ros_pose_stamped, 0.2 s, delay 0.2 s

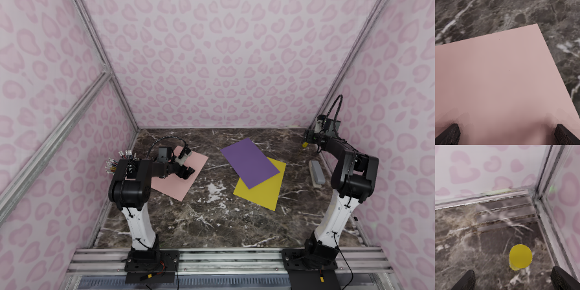R 569 -473 122, 78 -13 -61, -17 -99 0, 65. L 435 214 16, 52 -47 -71, -65 -76 3, 87. Camera -114 64 847, 65 -2 -76, -1 -100 1
right_pose: {position: {x: 0.5691, y: -0.4727, z: 0.1223}, orientation: {x: 0.894, y: -0.077, z: 0.440, w: 0.036}}
right_gripper: {position: 0.0651}
left_pose: {position: {x: 0.4351, y: 0.2145, z: 0.0161}, orientation: {x: 0.868, y: -0.319, z: 0.352, w: 0.144}}
left_gripper: {position: 0.0866}

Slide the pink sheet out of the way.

right_pose: {position: {x: 0.5659, y: -0.4733, z: 0.1455}, orientation: {x: 0.890, y: -0.076, z: 0.447, w: 0.038}}
right_gripper: {position: 0.0653}
left_pose: {position: {x: 0.4769, y: 0.2339, z: -0.0258}, orientation: {x: 0.921, y: -0.210, z: 0.311, w: 0.103}}
left_gripper: {position: 0.0878}
